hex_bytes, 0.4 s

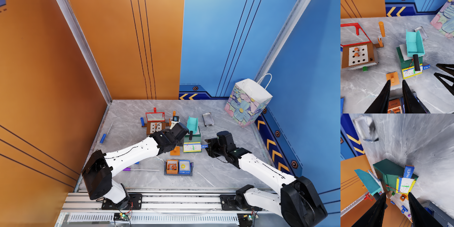R 219 776 410, -35 72 60, 10 67 -74, 44. L 35 689 418, 22 72 66, 97 -10 -22, 23. Camera 879, 0 76 64, 100 0 0

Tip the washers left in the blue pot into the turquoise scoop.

73B77361BA9A6DB1DD1147E880680C7FA7FC7FFBE6
